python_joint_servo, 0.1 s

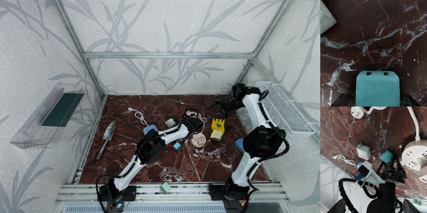R joints -8 113 113 -86 -39 46, 393 -252 215, 14 60 -79, -75 -45 -48, 65. L joints -54 138 113 -51 -19 -52, 345 -88 20, 38 1 -92, 0 -100 -1, 63. Camera -80 77 864, 63 -1 -78, -1 -100 1
right.servo_j([-0.131, 1.974, 1.969, -1.497, -0.677, 0.800])
right.gripper.move(0.065)
left.servo_j([-0.949, 2.401, 1.977, -0.889, -0.325, -0.903])
left.gripper.move(0.063)

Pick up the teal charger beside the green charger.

right.gripper.move(0.066)
left.servo_j([-0.950, 2.400, 1.977, -0.888, -0.318, -0.901])
left.gripper.move(0.060)
